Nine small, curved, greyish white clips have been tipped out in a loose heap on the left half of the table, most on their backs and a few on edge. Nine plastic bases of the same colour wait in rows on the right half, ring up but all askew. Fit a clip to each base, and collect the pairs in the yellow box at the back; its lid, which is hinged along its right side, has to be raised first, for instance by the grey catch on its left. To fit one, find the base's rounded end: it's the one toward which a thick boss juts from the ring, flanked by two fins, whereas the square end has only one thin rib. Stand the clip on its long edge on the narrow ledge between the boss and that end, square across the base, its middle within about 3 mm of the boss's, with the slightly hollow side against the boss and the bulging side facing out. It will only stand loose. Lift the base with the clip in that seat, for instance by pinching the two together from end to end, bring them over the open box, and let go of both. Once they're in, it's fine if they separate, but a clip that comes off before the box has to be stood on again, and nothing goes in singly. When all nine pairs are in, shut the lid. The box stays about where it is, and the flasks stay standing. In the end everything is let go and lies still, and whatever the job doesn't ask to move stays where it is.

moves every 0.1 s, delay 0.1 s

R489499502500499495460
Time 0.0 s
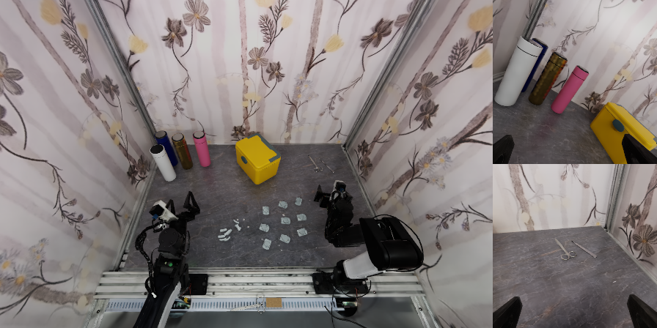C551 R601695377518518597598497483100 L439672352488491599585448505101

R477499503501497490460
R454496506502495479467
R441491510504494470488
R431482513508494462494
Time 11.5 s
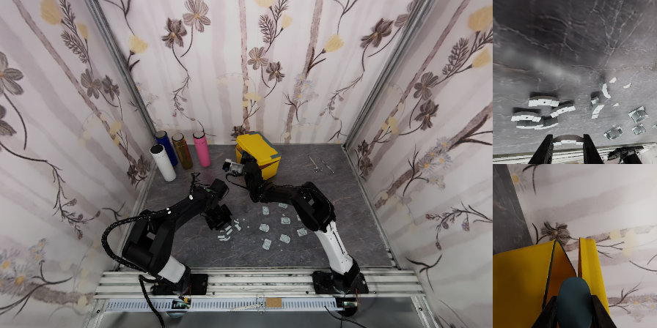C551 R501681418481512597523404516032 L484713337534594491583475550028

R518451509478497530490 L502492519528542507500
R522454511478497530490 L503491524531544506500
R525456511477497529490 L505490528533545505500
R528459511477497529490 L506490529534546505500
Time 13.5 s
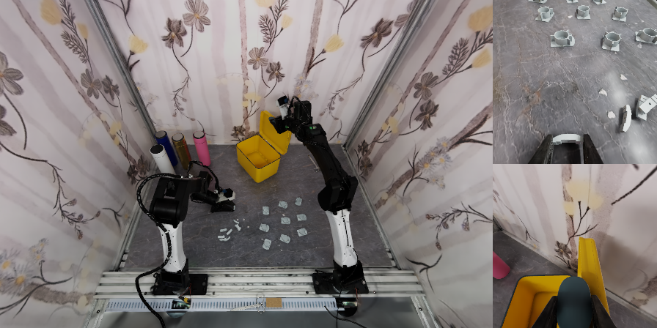C551 R535650444448541575582502557032 L489720363583555488488498401028

R498497496 L502504501501501492500
R498497497 L502503502500500493500
R499497497 L501502501498499494500
R500497498 L500502501498499495500
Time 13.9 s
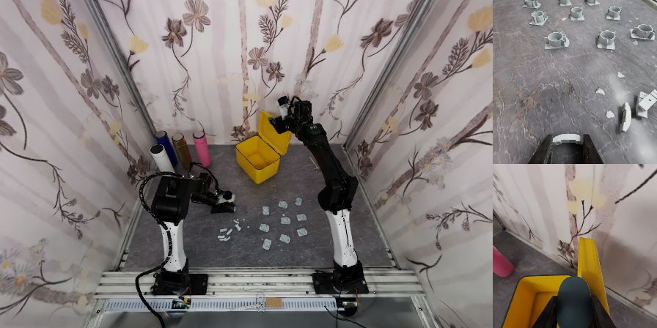C551 R534650443446542573581503558032 L489722362585552487483502401028

R500497498 L500502501498499496500
R500498499 L500502501498499496500
R500497499 L500502501498499496500
R500498499 L500502502498499497500
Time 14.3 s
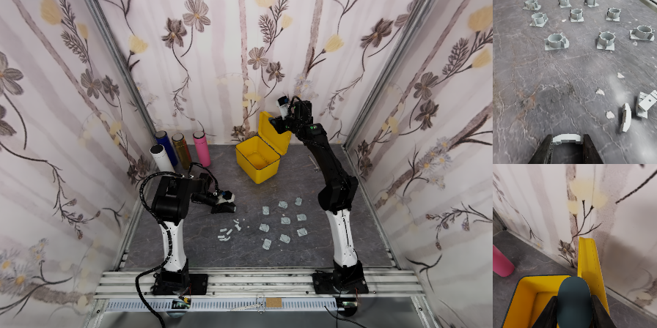C551 R534650443445542573581503559032 L490722362586550486483502401028

R500498499 L500502501
R501498499 L500502501
R500498499 L499502501
R500498499 L499502501
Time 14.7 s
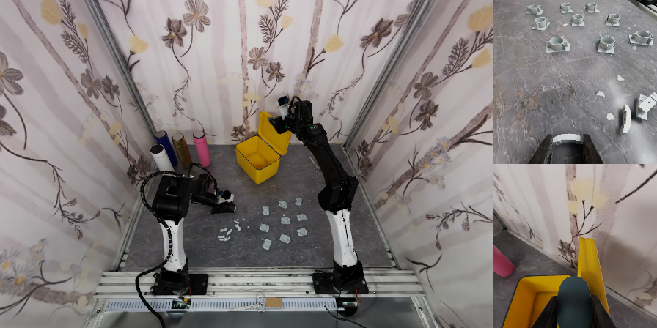C551 R534650443445542573581503559032 L490722362587547486484501401028

R500498499 L499502501
R500498499
R500498499
R500498499500500500525 L499501501500500501514
R500498499500500500525 L499501501500500501513
R501498501501500500518 L500500500500500500509
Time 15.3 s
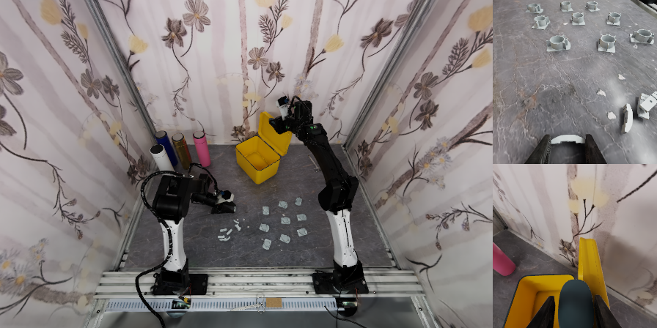C551 R534650442445542572581504559038 L490722362587548486484501401032

R501498502 L500498500
R501498503 L500498500
R501498503 L500498500
R507493496 L500498500
R512488489 L500498500
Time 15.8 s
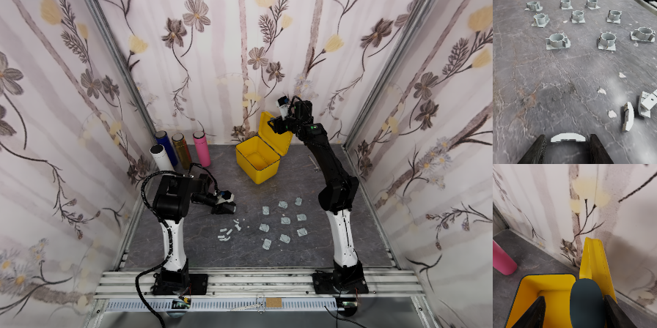C551 R534650442445542572580504560055 L490723362586548486484501401041

R520478476502501499500 L497490500
R523466468505501499500 L494482500
R517461455510500494500 L489476500499498501500
R508461446514500489500 L485471498499496502500
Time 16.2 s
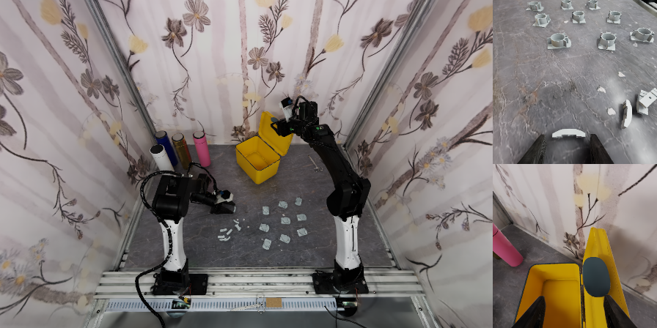C551 R538645432445545571580504559056 L488722362587548486484500401041

R498467436517500483500 L470471494497487508500
R491471432519501479500 L456474490495478514500
R478504443511496479500 L441481484490468520500
R473534457502492480500 L434487485488463524500
